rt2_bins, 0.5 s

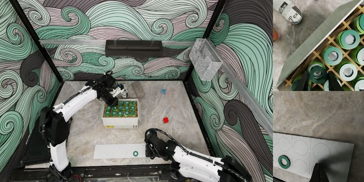R 118 -161 17, 26 30 -92, 8 -96 -29, 0. L 379 54 163, 24 -27 -93, -72 -70 1, 30. Camera -117 -58 865, 65 -4 -76, -3 -100 2

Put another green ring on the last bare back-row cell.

0 128 128 128 128 128 128 255 128 128 126 128 129 128 177
